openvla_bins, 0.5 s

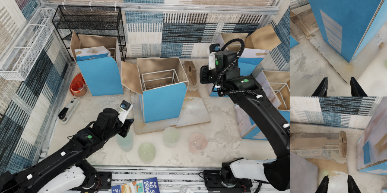R 262 -114 765, -7 -36 93, 100 -9 3, 29. L -76 102 811, 47 -22 85, 82 47 -33, 36. Camera 861, -2 -56 -83

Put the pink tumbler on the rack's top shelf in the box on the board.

106 114 108 114 126 124 77 169 145 115 123 145 160 99
